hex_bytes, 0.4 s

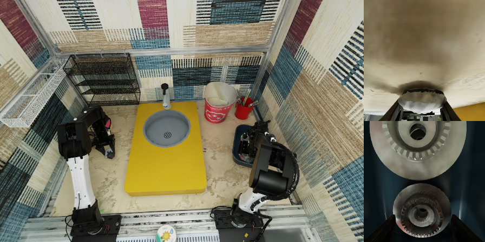R 330 811 451, 10 96 26, 95 -1 -33, 73. L -425 836 484, 14 89 -42, 97 -3 26, 46. Camera 853, -2 77 64, 100 2 0

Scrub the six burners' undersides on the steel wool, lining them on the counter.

8008008008008008003926F981B6076BEA3CA0E8FB
